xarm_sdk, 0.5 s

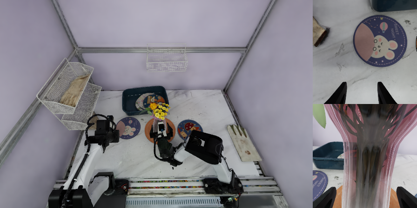R 321 27 111, 99 11 -5, 12 -99 5, 92. L 262 305 115, 56 -1 -83, 0 -100 0, 43. Camera -131 58 877, 64 -1 -77, -2 -100 0
right.set_servo_cartesian([320.8, 26.8, 111.2, 137.5, -86.0, 49.1])
right.set_gripper_position(844)
left.set_servo_cartesian([261.9, 304.9, 115.3, 179.7, -34.3, 0.1])
left.set_gripper_position(394)

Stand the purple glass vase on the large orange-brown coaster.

right.set_servo_cartesian([278.6, 16.4, 125.0, 165.4, -84.3, 22.5])
right.set_gripper_position(847)
left.set_servo_cartesian([261.9, 304.9, 115.1, 179.6, -34.2, 0.2])
left.set_gripper_position(385)
